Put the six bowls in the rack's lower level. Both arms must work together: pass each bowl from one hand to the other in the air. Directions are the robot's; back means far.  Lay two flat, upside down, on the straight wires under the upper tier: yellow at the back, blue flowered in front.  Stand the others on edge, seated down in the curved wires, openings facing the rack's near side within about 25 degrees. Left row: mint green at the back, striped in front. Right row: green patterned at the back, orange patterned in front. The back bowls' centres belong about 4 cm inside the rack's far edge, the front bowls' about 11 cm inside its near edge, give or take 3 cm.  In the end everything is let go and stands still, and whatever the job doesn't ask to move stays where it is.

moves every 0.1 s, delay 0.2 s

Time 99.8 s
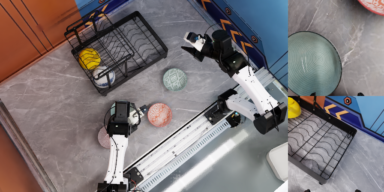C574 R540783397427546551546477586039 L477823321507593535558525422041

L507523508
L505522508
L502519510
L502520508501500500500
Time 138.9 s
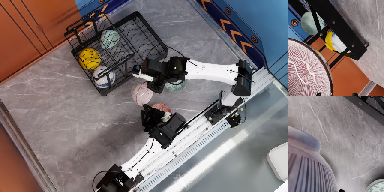C574 R502805356463593504534510593010 L496806330454547575466569436030

R507500542514504509491 L491490497503498485500
R507501542514503510491 L487494499503497484500
R509504541513502509491 L486497500503497483500
R508502544513502508491 L487501500503498483505
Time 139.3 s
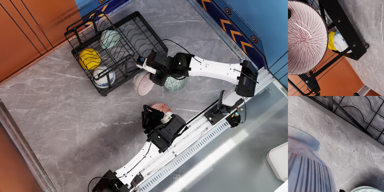C574 R505808369459590516541503591010 L495801328457548577477576440032

R504498546513502508491 L489502500503499482505
R500496545513501509491 L490502501503499482500
R497493546512502509491 L491501502504499482500
R494491546512502509491 L492500502504500482500
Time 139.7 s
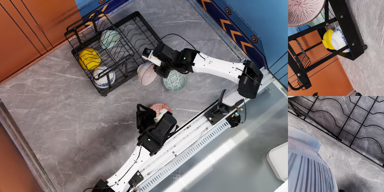C574 R510812382456586525545497589010 L489799328461550577492582443036

R490489548512502509491 L492501502504500482500
R489493535509501507491 L497501502503501485500
R485497535509501507491 L498501503503501485505
R481495537510502508491 L497501504504501483505
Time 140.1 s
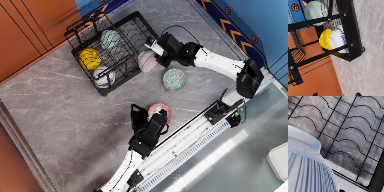C574 R511811396453581535550492586010 L484797328465552578506585447036

R479493542511503510491 L493500503504500482500
R477500539511503509491 L490497503506500479500
R474505532511503509491 L489495505508500476500
R475506519509501507491 L488495505509500475500
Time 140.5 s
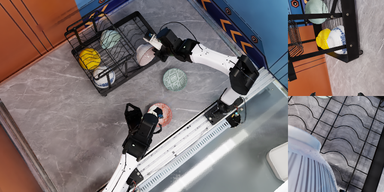C574 R508814405452578540553490584010 L480797328469553579519585450041

R481509509507500505491 L489494506510501474500
R489505504505500503491 L491492506510502473500
R492502502504500503491 L491491506511502473500
R494499503504500502491 L492490506512503473500
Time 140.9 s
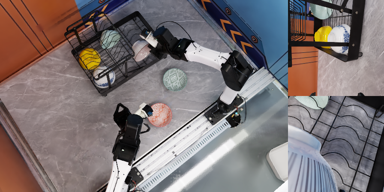C574 R503818410449574544555488583010 L470795328475553581543581460041

R495499503504500502491 L493490506512503473500
R496500503503500502491 L493489506513503473500
R496500502503500502491 L493487507513503473500
R497501502 L493486506514503474500
